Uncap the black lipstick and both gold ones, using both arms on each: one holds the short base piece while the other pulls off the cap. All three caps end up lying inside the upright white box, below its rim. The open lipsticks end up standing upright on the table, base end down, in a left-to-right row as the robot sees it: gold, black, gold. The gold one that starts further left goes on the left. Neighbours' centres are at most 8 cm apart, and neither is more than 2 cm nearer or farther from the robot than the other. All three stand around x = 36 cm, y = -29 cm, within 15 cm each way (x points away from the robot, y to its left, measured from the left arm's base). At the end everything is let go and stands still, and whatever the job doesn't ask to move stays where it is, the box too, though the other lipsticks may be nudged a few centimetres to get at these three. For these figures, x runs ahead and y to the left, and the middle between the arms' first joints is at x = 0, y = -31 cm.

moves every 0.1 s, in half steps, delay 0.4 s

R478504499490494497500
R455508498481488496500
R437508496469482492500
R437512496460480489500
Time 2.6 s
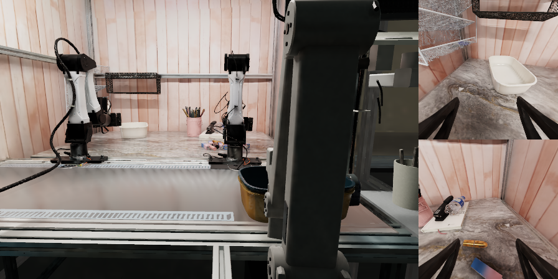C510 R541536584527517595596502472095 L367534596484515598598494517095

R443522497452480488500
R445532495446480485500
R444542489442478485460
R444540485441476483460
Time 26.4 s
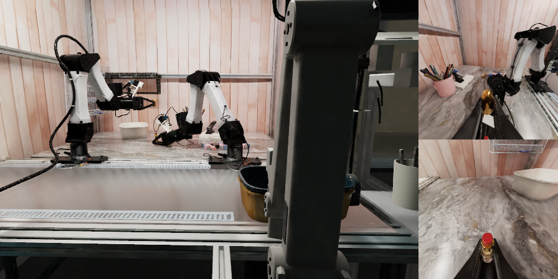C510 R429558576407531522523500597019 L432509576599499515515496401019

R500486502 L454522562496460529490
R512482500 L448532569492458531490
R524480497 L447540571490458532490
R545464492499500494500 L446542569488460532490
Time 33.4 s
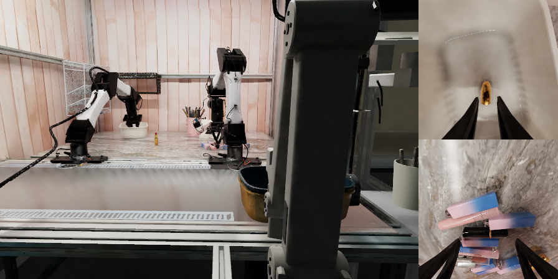C510 R509556564501600498492502600094 L386556643496590543600502506032

R503522492 L502418502536520497500
R503522492 L503436494530518496500
R503520490 L501442494526516497500
R503518490 L501440494524514497500
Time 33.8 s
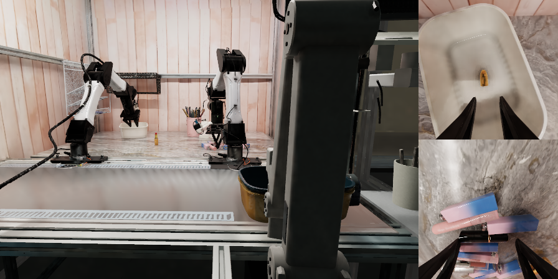C510 R509558564501600499492501600094 L387545638502583555600500495040

R503518490 L501438496524512497500
R503518490 L501440494522512497500
R503518490 L499448494520510497500
R503520490 L500454498516506500500
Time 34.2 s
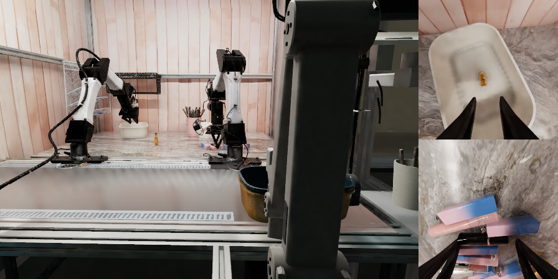C510 R509559564501600499492501600094 L387542637507578562599500489040

R503518494 L498460498514506500500
R502512500 L500462498512504498500
R502506502 L499464496510504499500
R502506502 L499464496510504499500
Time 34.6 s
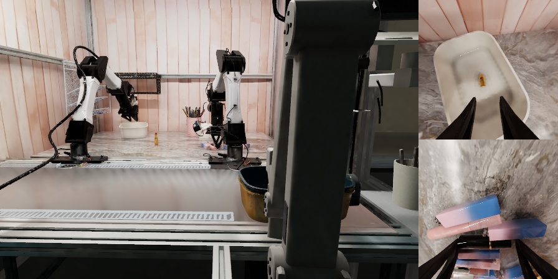C510 R509560564501600498492502600094 L388539636510574566599500485040

R502506502 L498466498510504499500
R502506502 L498476500508502499500
R502506502 L498492500
R502506502 L500504500
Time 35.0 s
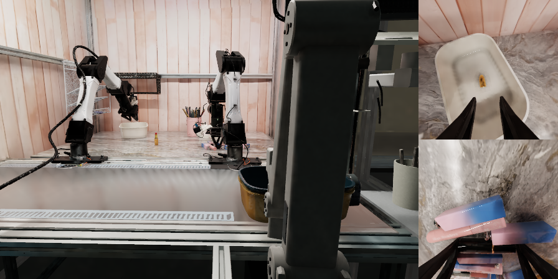C510 R509562563501600497492503600094 L388537636511573568599500484040

R502506502 L502510498
R502506502 L500508498
R502506502 L500508498
R502506502 L500506500
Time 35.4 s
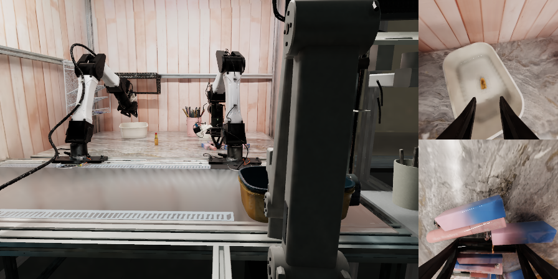C510 R509562563501600497492503600094 L387532636512569571599500483040

R502506502 L500504500
R502506502 L500504500
R502506502 L500504500
R502506502 L500504500
R502506502 L500504500
R502506502 L500504500
R502506502 L500504500
R502506502 L500504500
R502506502 L500504500
R502506502
R502506502
R502506502
R502506502
R502506502
R502506502502500500460 L511502489505514505500
R502506502502500500460 L519500477509528511500
R502486498500500498460 L534498463516542516500
R501468496498500498460 L543474456524548517500
